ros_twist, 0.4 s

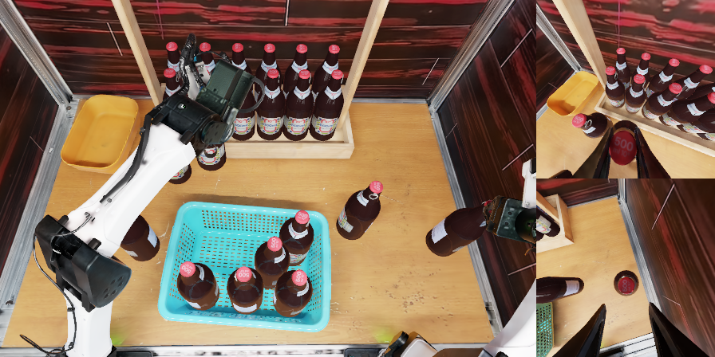R 248 -481 264, 55 -14 -82, -26 -97 0, 56. L 486 104 297, 77 29 -57, 35 -94 0, 29. Camera -7 -12 867, 48 -4 -88, -1 -100 3

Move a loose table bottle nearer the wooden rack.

right_twist: {linear: {x: 0.020, y: -0.009, z: -0.024}, angular: {x: 0.00, y: 0.00, z: 0.00}}
right_gripper: {position: 0.056}
left_twist: {linear: {x: -0.013, y: 0.021, z: -0.050}, angular: {x: 0.00, y: 0.01, z: 0.00}}
left_gripper: {position: 0.000}
